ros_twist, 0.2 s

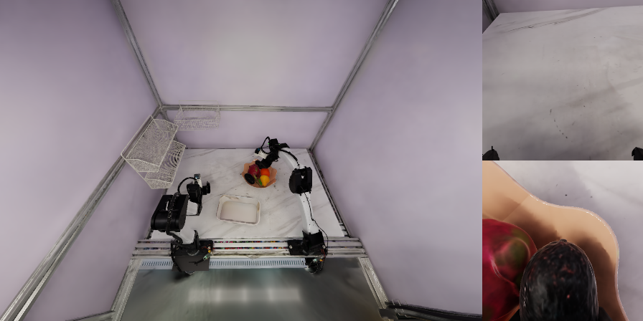R 522 -104 64, 15 45 -88, 86 -49 -11, 46. L 366 327 60, 90 13 -42, 10 -99 -8, 93. Camera -130 68 890, 64 -2 -77, -1 -100 2

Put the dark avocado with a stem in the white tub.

right_twist: {linear: {x: -0.014, y: 0.009, z: 0.163}, angular: {x: 0.03, y: -0.26, z: 0.04}}
right_gripper: {position: 0.040}
left_twist: {linear: {x: 0.000, y: 0.000, z: 0.000}, angular: {x: 0.00, y: 0.00, z: 0.00}}
left_gripper: {position: 0.093}
